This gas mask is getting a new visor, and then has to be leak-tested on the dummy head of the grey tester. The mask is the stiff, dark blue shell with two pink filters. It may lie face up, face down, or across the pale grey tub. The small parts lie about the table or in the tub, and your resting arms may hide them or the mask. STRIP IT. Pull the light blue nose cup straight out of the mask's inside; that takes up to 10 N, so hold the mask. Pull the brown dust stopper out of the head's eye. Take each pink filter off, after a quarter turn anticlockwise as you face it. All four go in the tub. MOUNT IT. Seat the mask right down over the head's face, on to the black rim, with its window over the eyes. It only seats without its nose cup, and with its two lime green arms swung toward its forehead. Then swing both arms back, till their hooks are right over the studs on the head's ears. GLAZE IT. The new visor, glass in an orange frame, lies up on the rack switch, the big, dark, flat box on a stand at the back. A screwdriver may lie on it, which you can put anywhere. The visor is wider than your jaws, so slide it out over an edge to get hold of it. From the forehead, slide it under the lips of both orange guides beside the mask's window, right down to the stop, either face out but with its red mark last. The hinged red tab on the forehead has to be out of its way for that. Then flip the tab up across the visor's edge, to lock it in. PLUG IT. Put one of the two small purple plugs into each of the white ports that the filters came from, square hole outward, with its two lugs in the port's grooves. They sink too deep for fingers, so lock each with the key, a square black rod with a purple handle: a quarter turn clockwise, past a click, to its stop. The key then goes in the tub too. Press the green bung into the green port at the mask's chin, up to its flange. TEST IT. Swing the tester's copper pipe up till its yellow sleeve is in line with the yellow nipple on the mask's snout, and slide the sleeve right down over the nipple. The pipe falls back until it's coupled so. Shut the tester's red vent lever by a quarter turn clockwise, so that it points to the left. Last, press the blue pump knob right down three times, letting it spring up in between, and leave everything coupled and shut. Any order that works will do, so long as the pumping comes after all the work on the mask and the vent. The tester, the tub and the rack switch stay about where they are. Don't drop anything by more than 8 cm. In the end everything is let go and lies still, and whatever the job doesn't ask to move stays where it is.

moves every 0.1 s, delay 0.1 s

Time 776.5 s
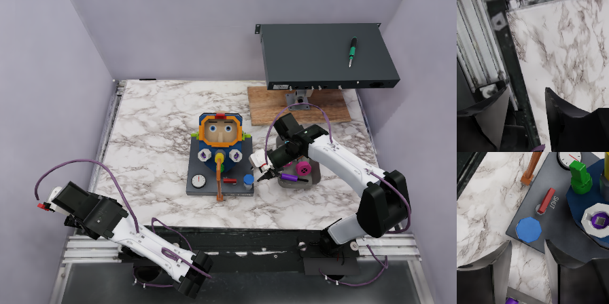C560 R521703343426562475454479586040 L403695309443577530527483595044

R493499495489493489500
R491499496489493489500
R491500496490493490500
R494499494491495492500
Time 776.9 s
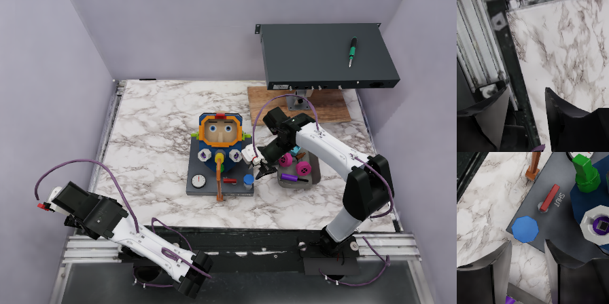C560 R519705345434568466448492585040 L403695309443577530527483595044

R497498492493496495500
R498499490495497498500
R497499490496498500500
R496501491497498501500
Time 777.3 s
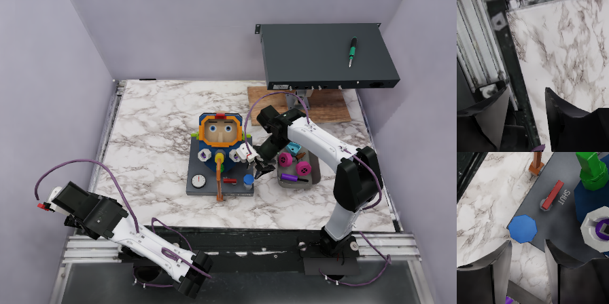C560 R518707346440570462445498584040 L403695309443577530527483595044

R496502491497498501500
R496501489496498501500
R496501490496498501500
R495500490497498501500
R495499490497498501500
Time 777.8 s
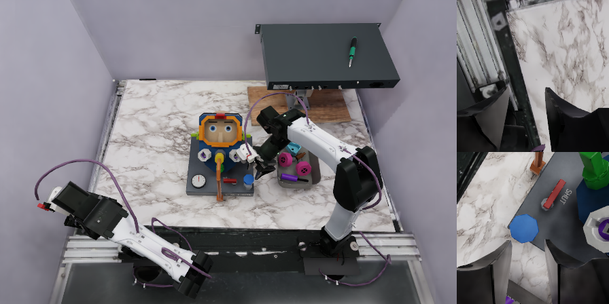C560 R519707346440570462445499584040 L403695309443577530527483595044

R495499490497498501500
R496498492497499501500
R498498494497500501500
R499498496497500501500
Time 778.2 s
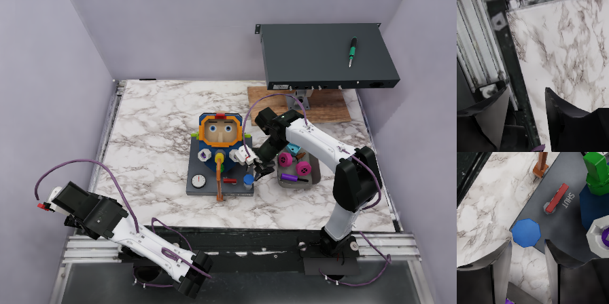C560 R518708345441570460444499583040 L403695309443577530527483595044

R499498496
R499498497
R499498498
R499498499
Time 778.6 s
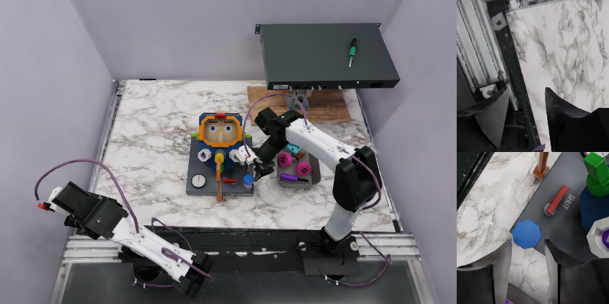C560 R518708344440569460444500583040 L403695309443577530527483595044

hold
hold
hold
hold
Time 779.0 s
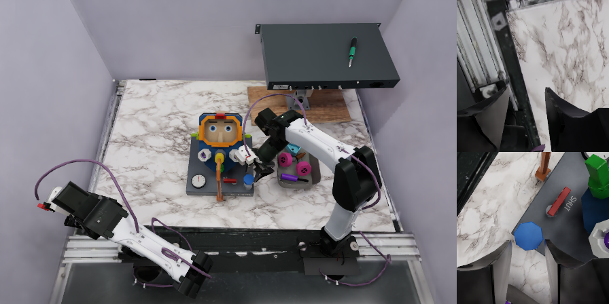C560 R518707344440569459444501583040 L403695309443577530527483595044

R500499502
R500499502
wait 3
R499499501501500501472
R499499501501500501472
R499504500501500501480
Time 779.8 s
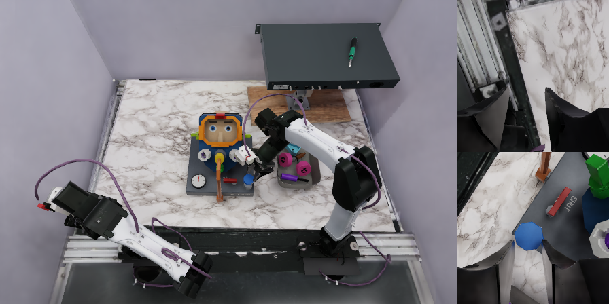C560 R518707344440569458444501583023 L403695309443577530527483595044

R499508499
R500513497500500501500
R500517496
R500520497
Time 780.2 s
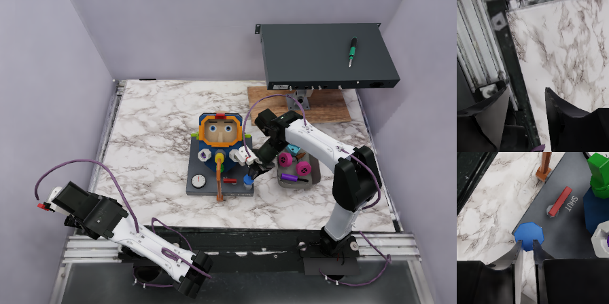C560 R518709343440569458444502583012 L403695309443577530527483595044

R499519499
R499520500
R500517500
R501517500
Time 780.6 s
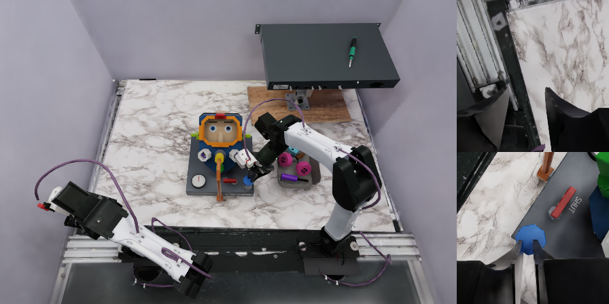C560 R517712343439567458444501583012 L403695309443577530527483595044

R501518500
R502520500
R502522500
R502523500
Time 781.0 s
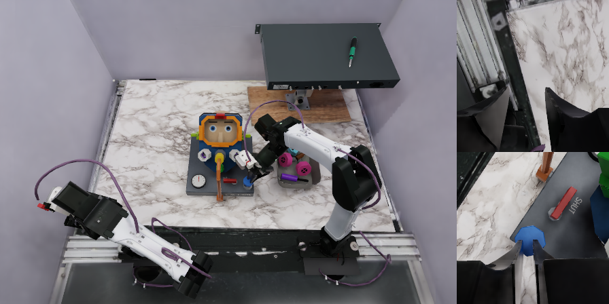C560 R517714343438567458444500583012 L403695309443577530527483595044

R502521500
R503519500
R503517500
R503517500499500497500
